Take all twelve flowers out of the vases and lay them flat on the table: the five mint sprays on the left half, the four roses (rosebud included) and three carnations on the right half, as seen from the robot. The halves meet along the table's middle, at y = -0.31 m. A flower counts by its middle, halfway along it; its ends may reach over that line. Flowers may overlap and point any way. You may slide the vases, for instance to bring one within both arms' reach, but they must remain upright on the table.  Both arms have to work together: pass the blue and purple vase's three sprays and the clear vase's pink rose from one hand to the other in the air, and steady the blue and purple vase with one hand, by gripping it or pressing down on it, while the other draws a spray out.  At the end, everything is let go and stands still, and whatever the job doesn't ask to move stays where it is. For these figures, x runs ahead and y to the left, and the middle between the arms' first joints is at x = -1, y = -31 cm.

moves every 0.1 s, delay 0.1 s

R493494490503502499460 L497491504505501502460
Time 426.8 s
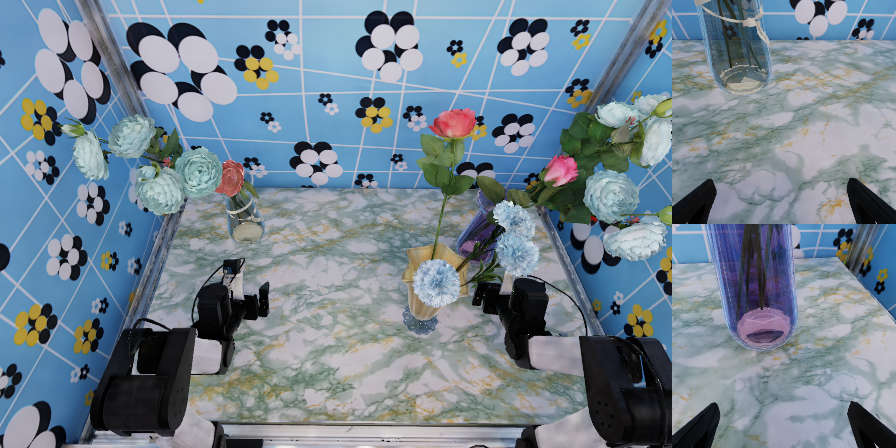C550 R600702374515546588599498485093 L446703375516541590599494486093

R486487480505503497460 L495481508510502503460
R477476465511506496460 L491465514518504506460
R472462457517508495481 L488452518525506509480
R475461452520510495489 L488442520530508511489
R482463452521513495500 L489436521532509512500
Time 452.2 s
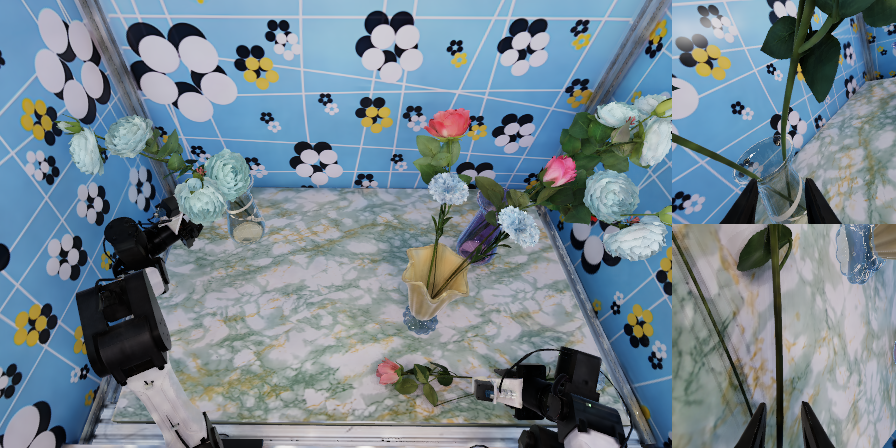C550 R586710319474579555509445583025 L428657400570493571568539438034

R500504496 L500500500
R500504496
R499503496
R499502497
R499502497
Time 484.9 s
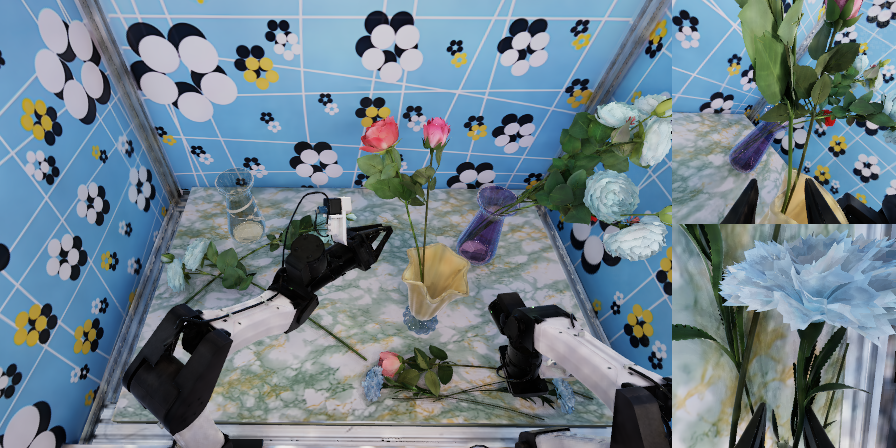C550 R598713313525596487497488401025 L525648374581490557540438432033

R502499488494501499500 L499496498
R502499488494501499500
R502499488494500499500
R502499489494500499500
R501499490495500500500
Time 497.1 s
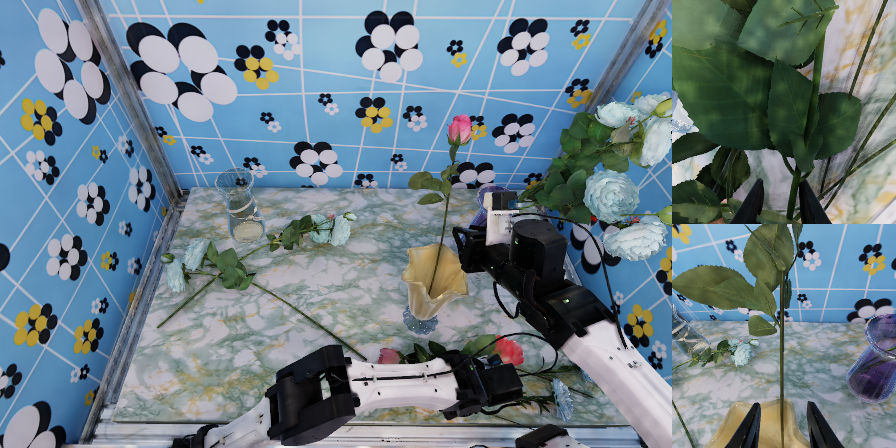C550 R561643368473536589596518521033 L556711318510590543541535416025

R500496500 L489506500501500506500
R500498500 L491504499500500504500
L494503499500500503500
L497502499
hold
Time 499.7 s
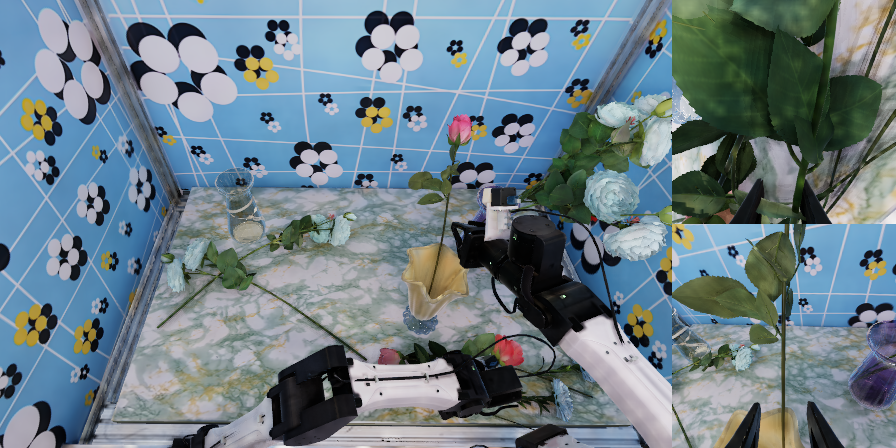C550 R560643371473536589596518522033 L554710318505590544539539416025

R487504533503497503500 L481439488500499496500
R486499532504497504500 L472434497500498493500
R487496527505498503500 L458430511500497487500
R490495524505499503500 L449434520500497484500
R493495517505499503500 L441443529500497481500
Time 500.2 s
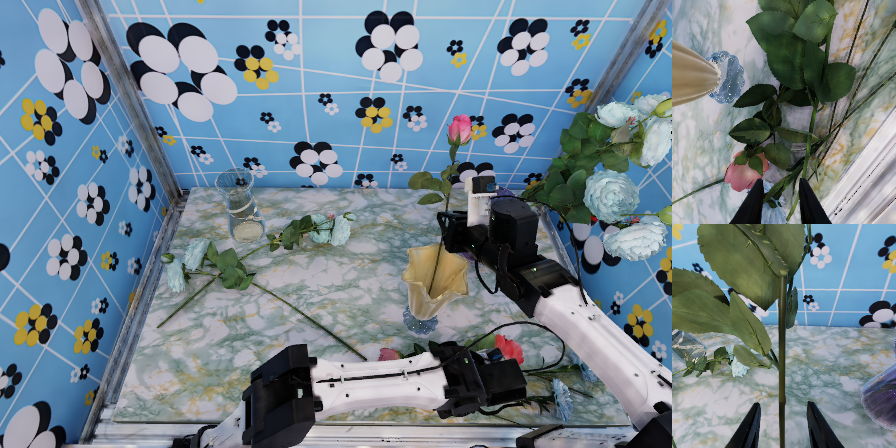C550 R556648382470538588595520524033 L546690316511589544541536416025

R495495513504500502500 L445447532501498478500
R496494508504500502467 L447452530502500476500
R497494506503500502467 L449454528503502474500
R498495505503500502486 L448457526505503473500
R498495505503500501500 L448458524507503472500
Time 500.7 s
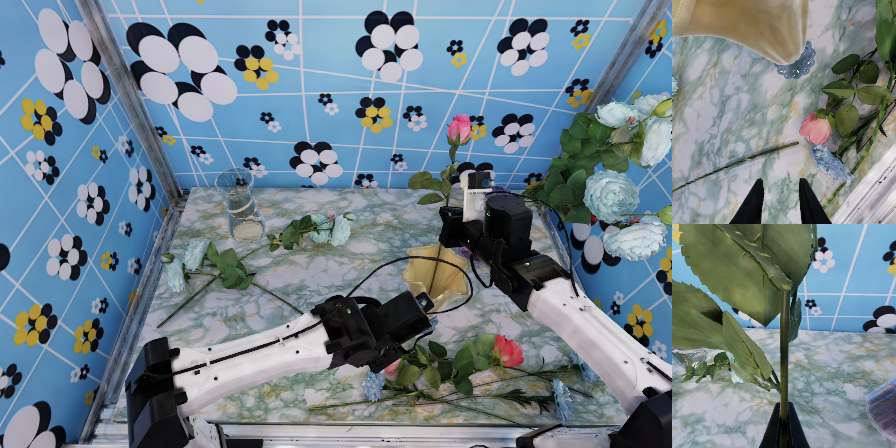C550 R555648385470536588595520524003 L518672330527584547555526421025

R498495505503500501500 L447459521509503471500
R498495505503500502500 L447459519511504470500
R499484503504500501498 L447461514513504470500
R499474501506500501498 L448461510516505470500
R499454498508500500498 L454463504517506471500
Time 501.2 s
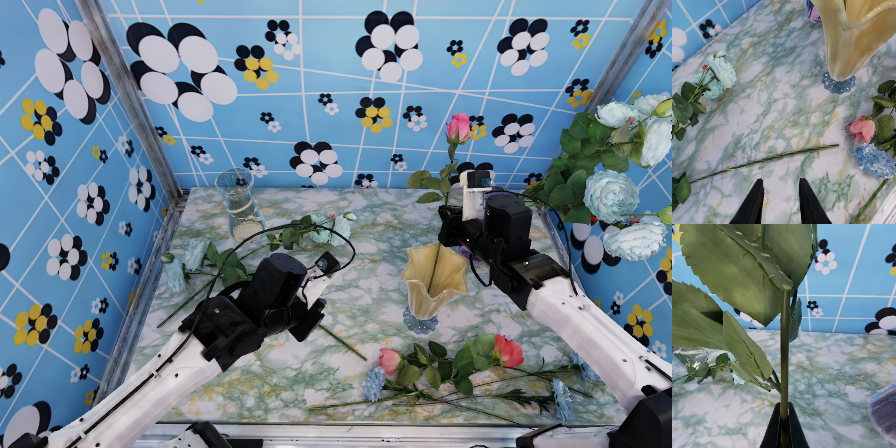C550 R554647385469535588594521526003 L489660341547567558570513429025

R498441495510499498498 L459464500519506472500
R499432491511499497498 L467466495520507474500
R500433488510499496498 L470467492520508476500
R500436485509499494498 L477469490519509480500
R499438484508499494498 L482470488519510483500
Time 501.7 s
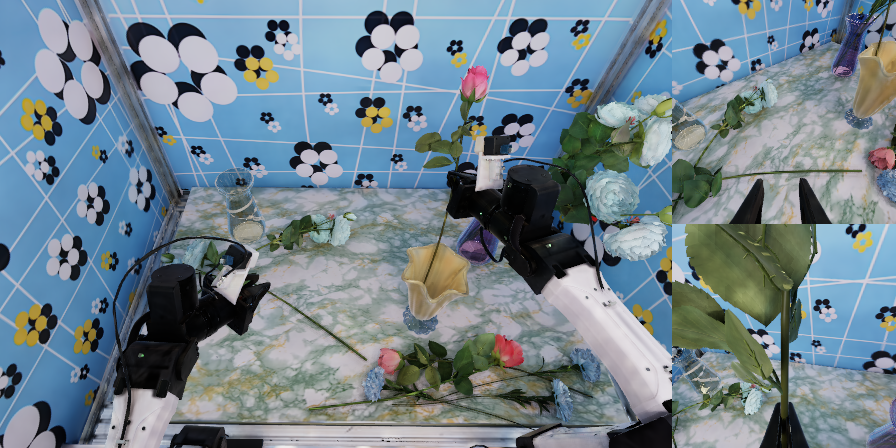C550 R554621386467520592594518530003 L464651344555539574580501440025

R500444489504499494498 L493475487516511487500
R501453495499499495498 L498479486514511491500
R500467500495499495498 L505483488511510494500
R500480500491499495498 L508487489509509497500
R500489498490498495498 L509491491506507498500
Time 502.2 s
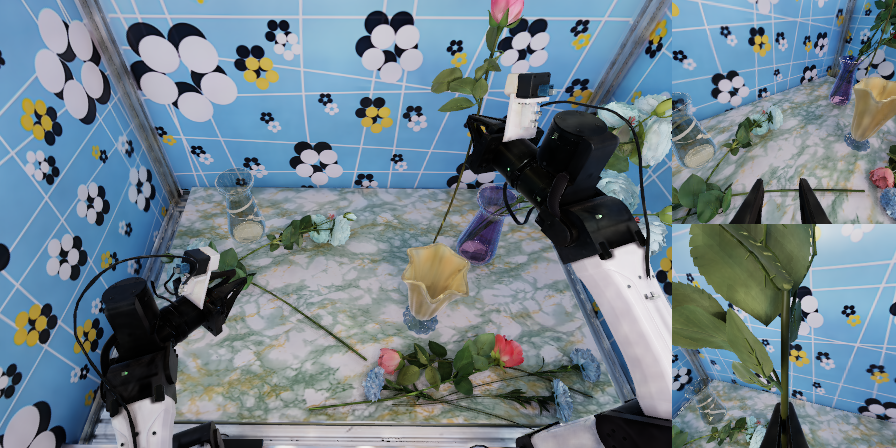C550 R554588383466505594593512533003 L456645343560522577579499438025

R502492496491498496498 L508493493505505499500
R503499495491498496498 L506494494505504499500
R502504495491499497498 L506494494505504499500
R500513497491499497498 L505496495504503499500
R499520500491499496498 L503498497
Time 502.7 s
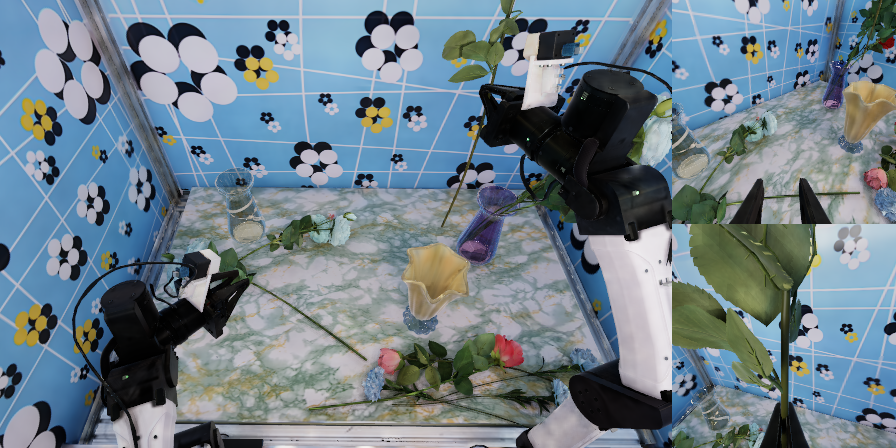C550 R555576382465505593593511535003 L458643341564518575576500435025

R498523501491499497498
R498520502492499497498
R499516501494499497498
R499515501494500498498
R500512501495500498498
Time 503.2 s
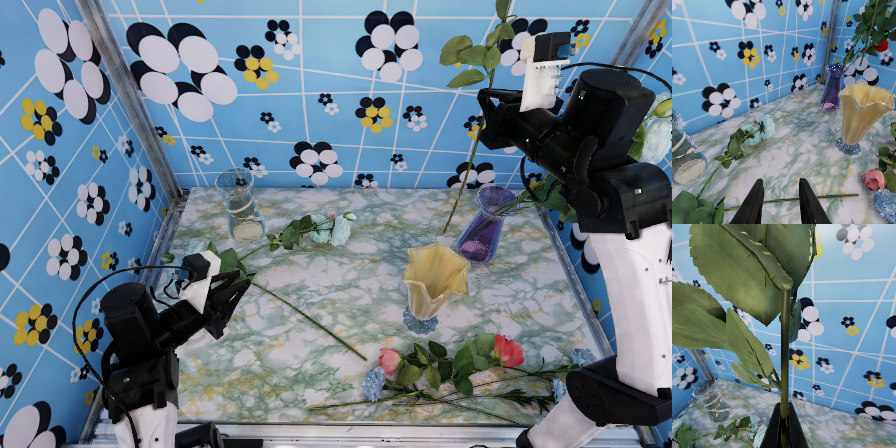C550 R554578381464509593593511535003 L459643341565516574575501434025

R500509501497500499498
R500506501
hold
hold
R501495498
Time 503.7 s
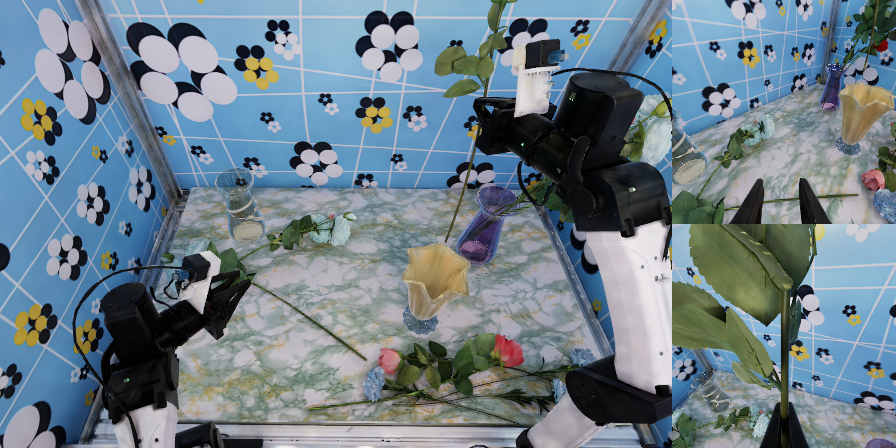C550 R554582382464515592593512534003 L459643341565516574575501434025

R501495497
R501495497
R501495497
R501493497
R501492496
R501493497
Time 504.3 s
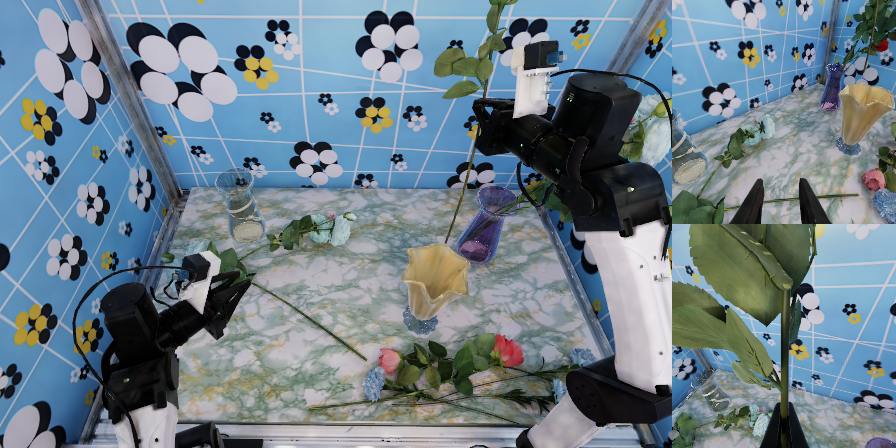C550 R554583382464515592593512534003 L459643341565516574575501434025

R500496498
hold
hold
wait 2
R501498492501500495498
R502496483502500491498
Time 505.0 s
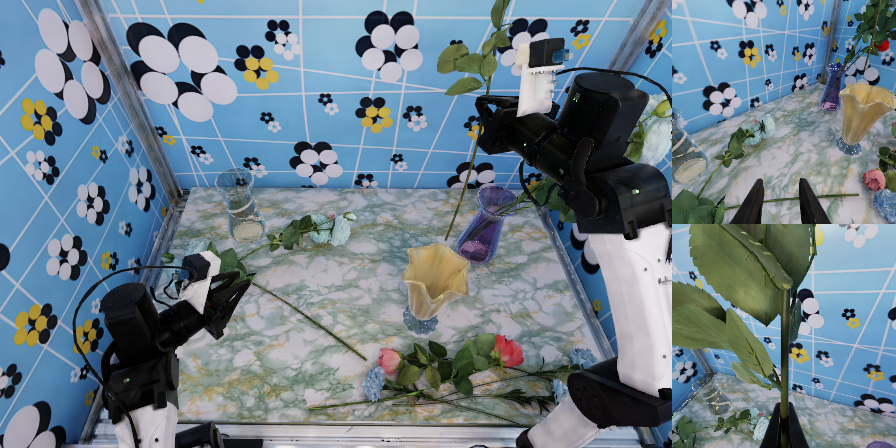C550 R554581382464513593593511534003 L459643341565516575575501434025

R503495470503500485498
R505495459504501480498
R502502455503500478498
R502511459502501477498
R498533466497501475498
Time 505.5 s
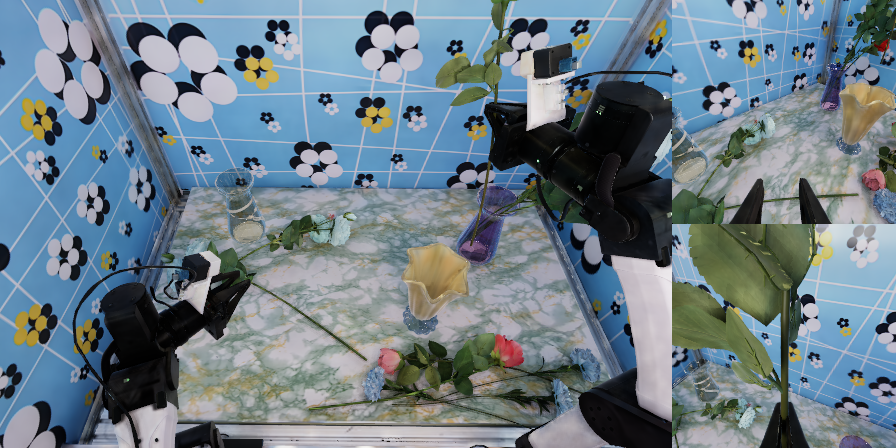C550 R554577369464512593593493537003 L459643341565516574575500434025

R492550473493502473498
R486567476490501471498
R485574475490502470498
R488577474492502470498
R491574473494502471498
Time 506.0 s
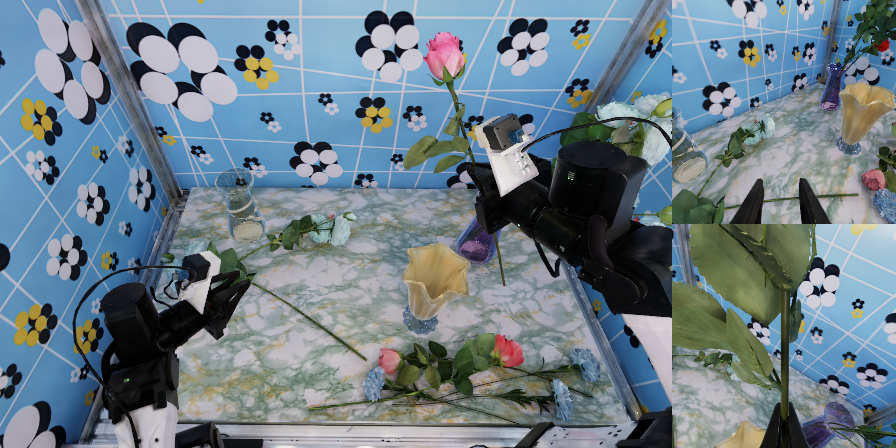C550 R547597355466529589584467543003 L459643341565516574575500434025

R494570475496502473498
R494566476497502475498
R494566477499502476498
R494566477500502477498
R495566477501502477498
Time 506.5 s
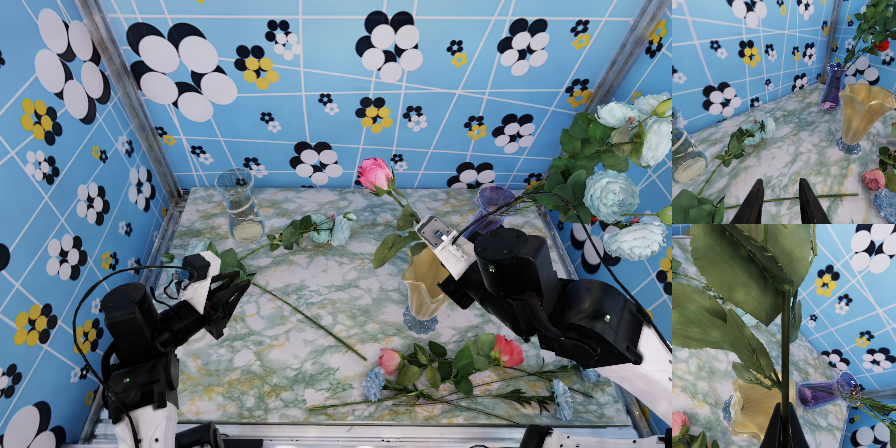C550 R541627342473547584566445552003 L459643341565516574575500434025

R496564478502502478498
R498564478502502480498
R499565478503501481498
R501564477503501481498
R501564477504500482498
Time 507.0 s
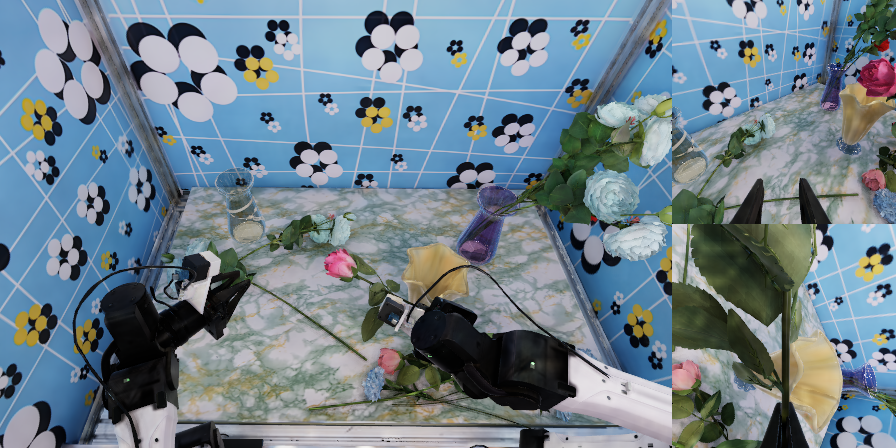C550 R537656330483556581542430557003 L459643341565516574575500434025

R502565478505500482498
R503568478505499481498
R505569479505499482498
R506567481506499483498
R507565485506499487498
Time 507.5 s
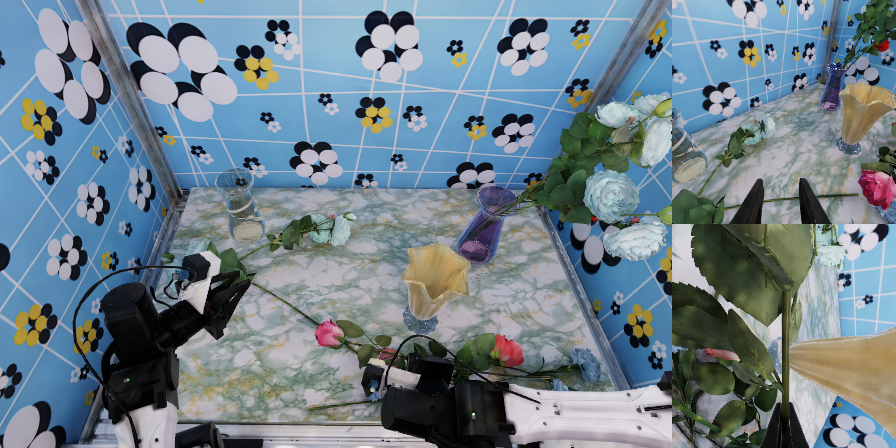C550 R536685319491559580519422560003 L459643341565516574575500434025

R507562489506499489498
R505552495506501494498
R502543499506502498498
R501529502506502501498
R504525500
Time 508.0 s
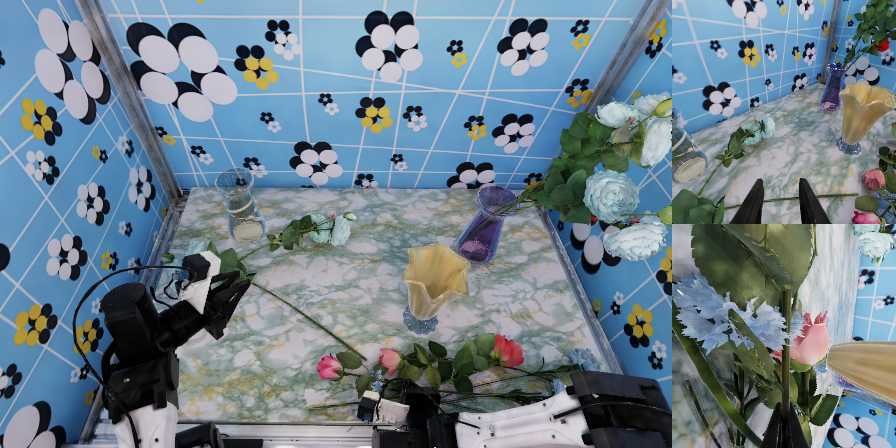C550 R536707316496556583512418556003 L459643341565516574575500434025

R508521497499499495524
R510519495497498492524
R512517494497498490518
R511510497499499491500
R511509497500499491500
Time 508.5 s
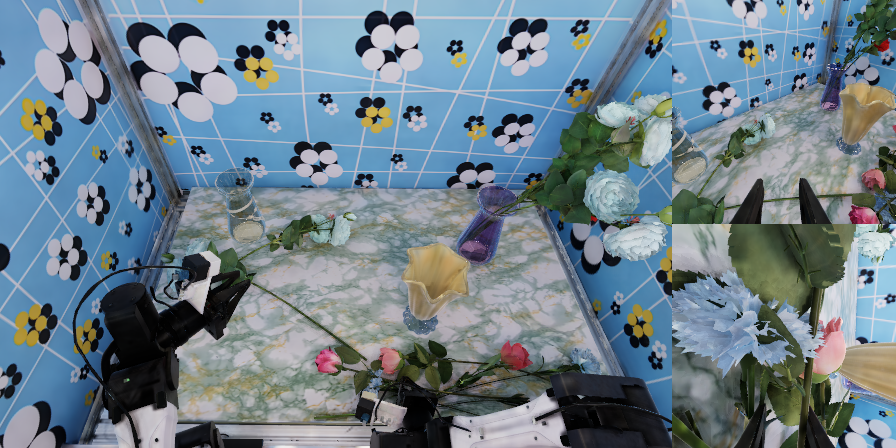C550 R535711316494555583515418555026 L459643341565516574575500434025

R511508497500499491500
R511507497500499492500
R510506498499500493500
R509506498498500494500
R508506499498500495500
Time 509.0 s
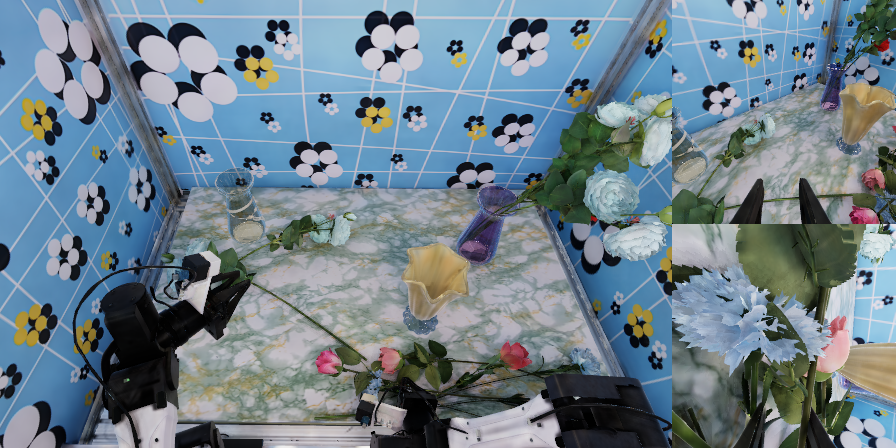C550 R536711316495554584512417554026 L459643341565516574575500434025

R505505498498500497500
R504504499
R502503499
R501503499
R501502499
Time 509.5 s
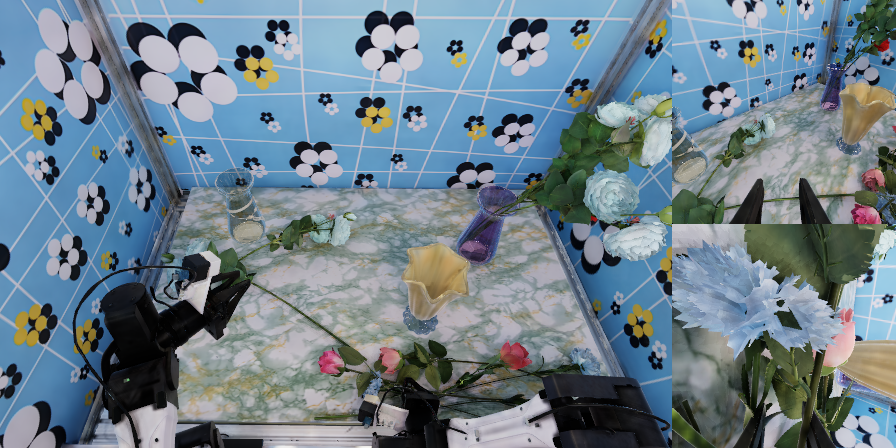C550 R538712316497554584509416554026 L459643341565516574575500434025

R500502499
R500502499
R499502499
hold
R500496493
R500490486
R500481477
R499473472
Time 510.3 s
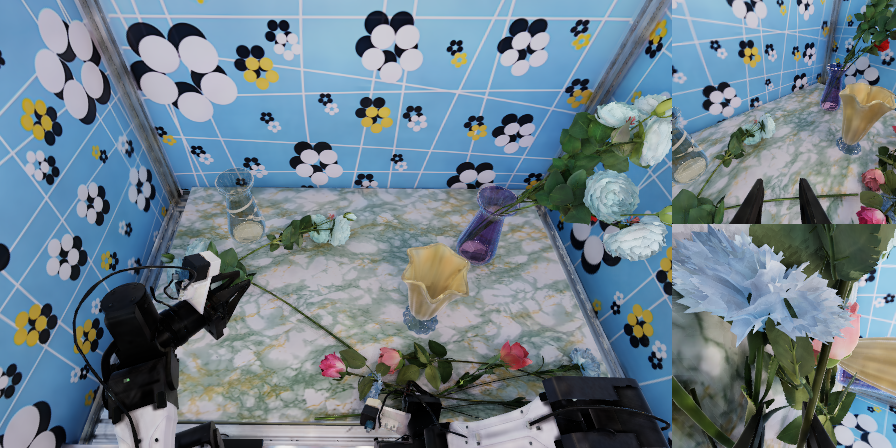C550 R539712313497555583507417555026 L459643341565516574575500434025

R502465478501503505540
R506459487504506509540
R514454506507510515540
R519451519509512521527
R527453535511515527518
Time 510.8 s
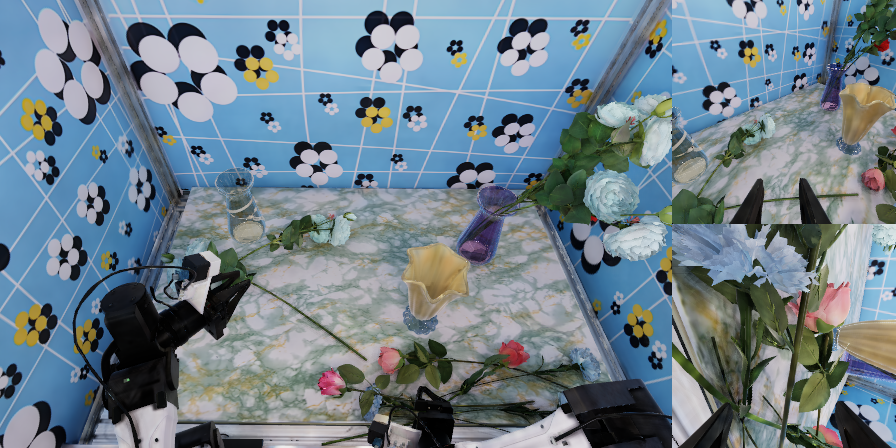C550 R543705304499560580510421560081 L459643341565516574575500434025

R535458547513518530505
R539465552516521531500
R534468550519520532500
R530472546521520531500
R530473545522521530500
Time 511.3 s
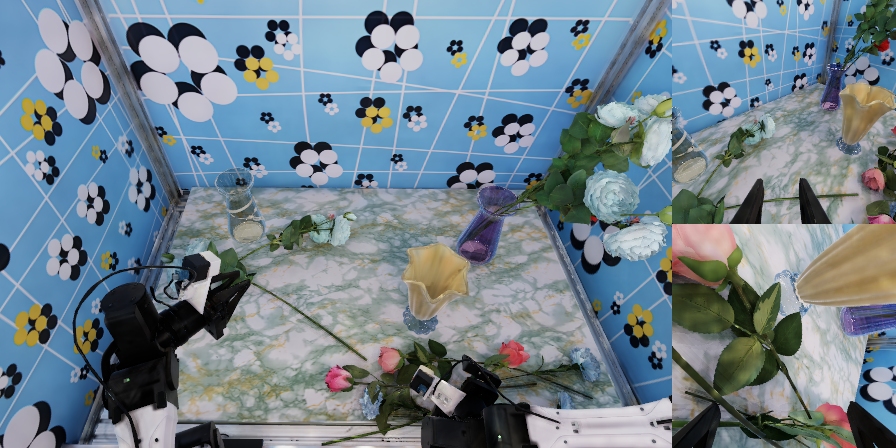C550 R562699318503558582550428549092 L459643341565516574575500434025

R530473543524522530500
R531473542524523530500
R531473543524522530500
R531471545524522530500
R528464550524519528500
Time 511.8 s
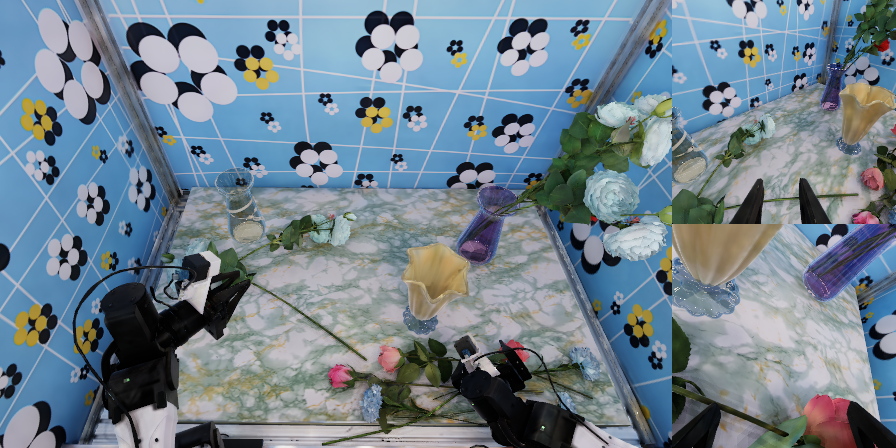C550 R580702330515547587581444517092 L459643341565516574575500434025

R524455556526516528500
R520446565528512526500
R519441572529509525500
R516433582533506524500
R514419593539505523500
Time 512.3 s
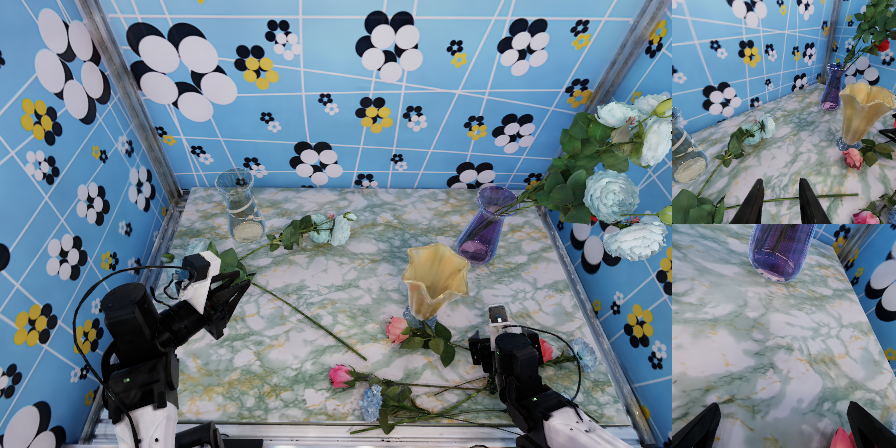C550 R594706345525550583594465493092 L459643341565516574575500434025

R507413597542504521500
R502412596543504518500
R492415586540503515500
R488420577536504513500
R495430561530505509500
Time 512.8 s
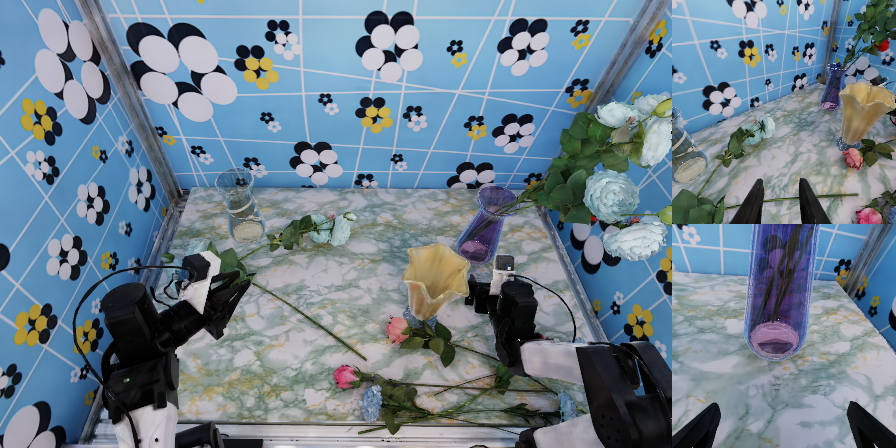C550 R594696376517536592598490486092 L459643341565516574575500434025

R502441551525506506500
R507452533520506503500
R509458520517507502500
R511458512517507501500
R512457511517507501500
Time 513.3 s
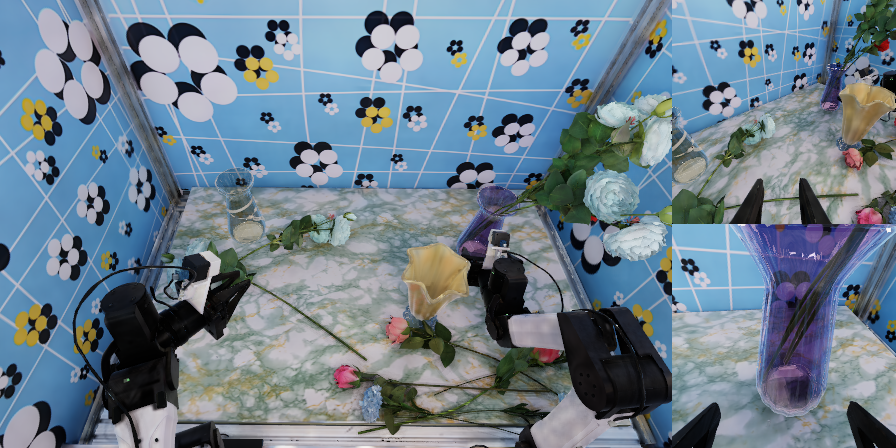C550 R591691389515528595599497486092 L459643341565516574575500434025

R512457511516507501500
R511459510516507501500
R509462509514506501500
R508469506512506500500
R507477503509504500500
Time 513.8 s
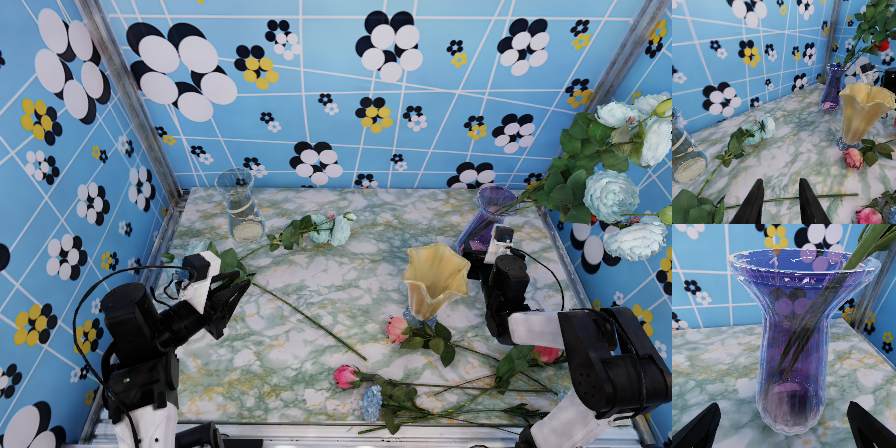C550 R592685392517521596599499483092 L459643341565516574575500434025

R504485501506503500500
R502491500503501500500
R500495500
R500497500
R499497500
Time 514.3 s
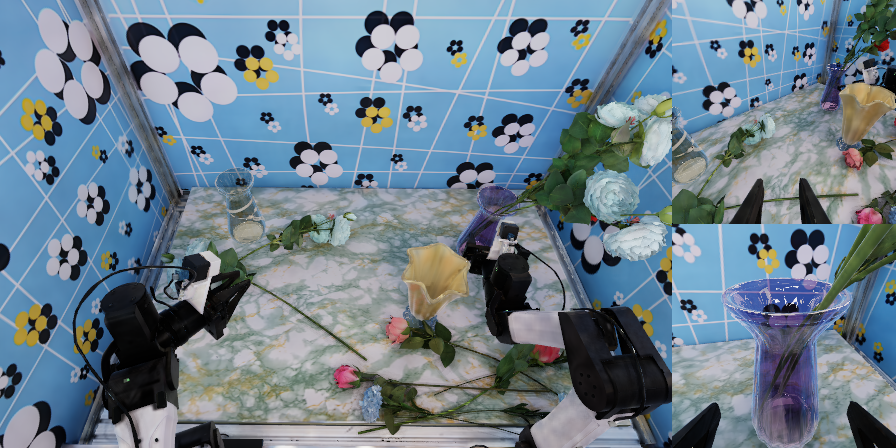C550 R594681392520515597598500480092 L459643341565516574575500434025

hold
hold
R499503500
R499504500
R499504500
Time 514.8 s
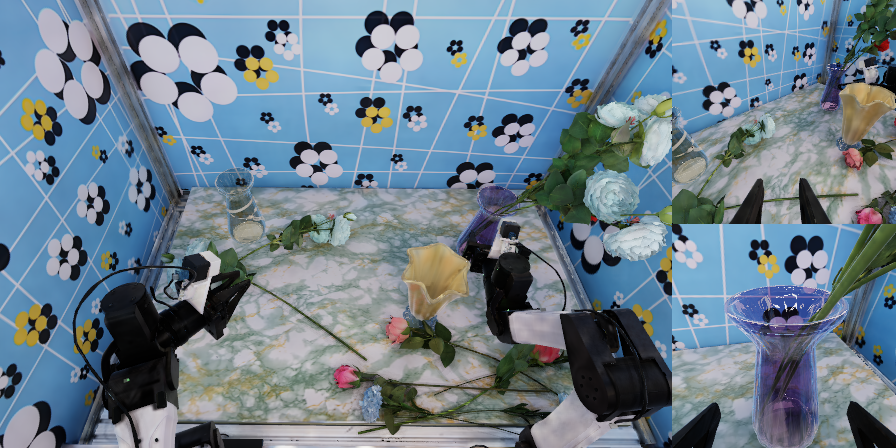C550 R594679392520513597598500480092 L459643341565516574575500434025

R499504500
R499504500
R500504500
R500503500
R500502500
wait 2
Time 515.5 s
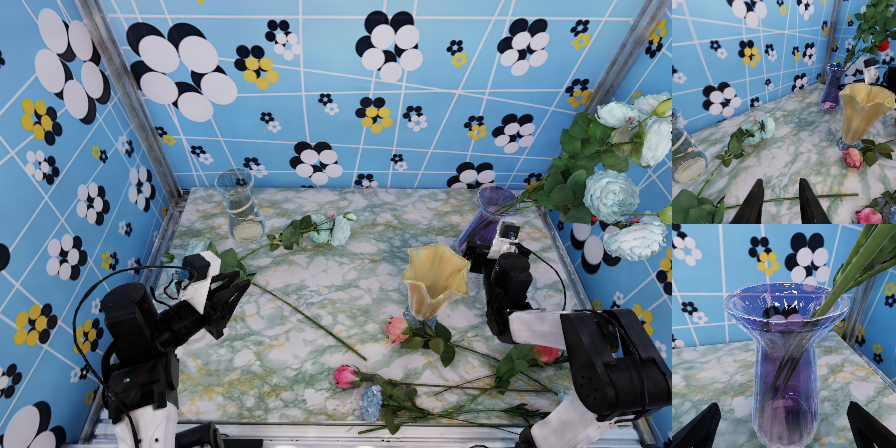C550 R594680392520514597598500480092 L459643341565516574575500434025

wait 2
R502501506
R503501512
R505502520500501500500
R506509524
R506513526
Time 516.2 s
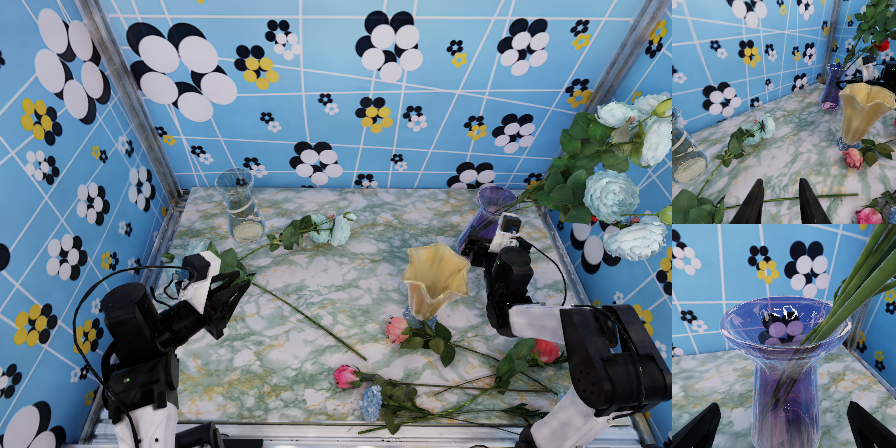C550 R594678396520512597598501479092 L459643341565516574575500434025

R506514526
R505512524
R504510522
R503509518
R503509516
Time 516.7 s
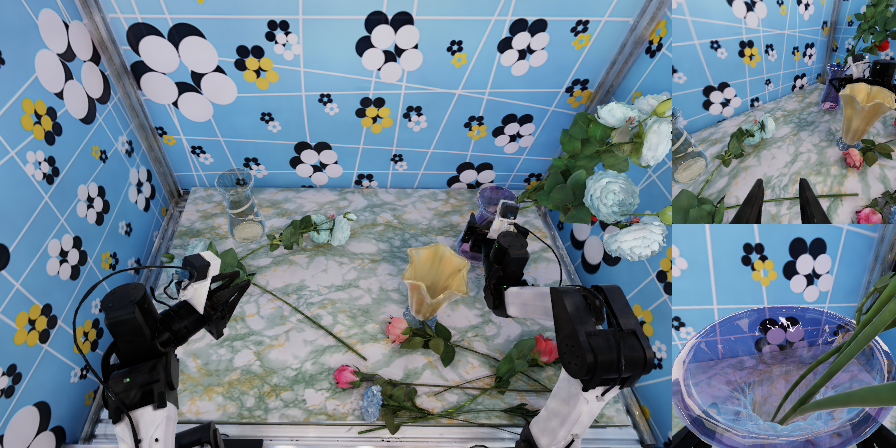C550 R597678406521512597598501479092 L459643341565516574575500434025

R502509511
R502510508497500499500
R501511505497500499500
R501512503497500499500
R501512502497500499500
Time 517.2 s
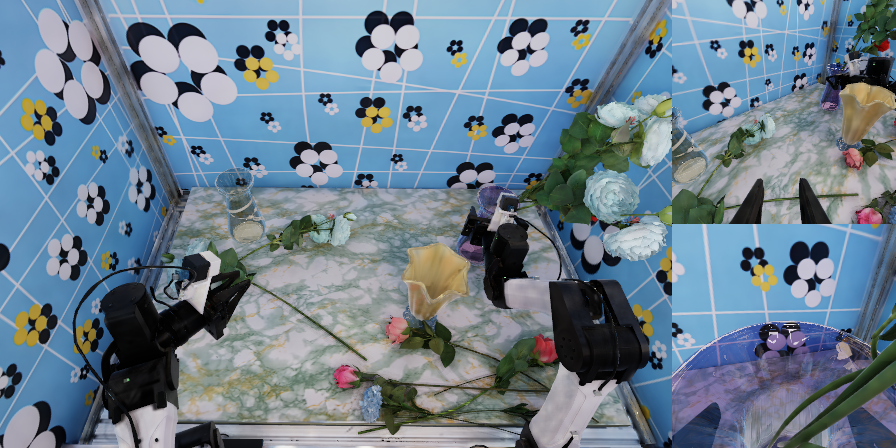C550 R597677410521512597598501479092 L459643341565516574575500434025

R501512501497500499500
R501512501
R501512501
R501510501
R501506501
hold
